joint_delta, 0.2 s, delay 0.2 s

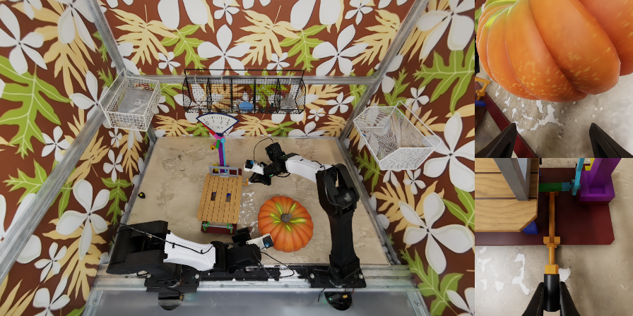R joints 25 124 89 -30 -33 -52, 405 -11 59, 6 64 -76, 100 -10 -1, 15. L joints -84 83 27 9 -36 6, 129 1 66, 63 -48 -61, -78 -39 -49, 74. Camera -118 66 881, 63 0 -78, 0 -100 0

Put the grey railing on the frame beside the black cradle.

R498499496508498500520 L500500500500500500501
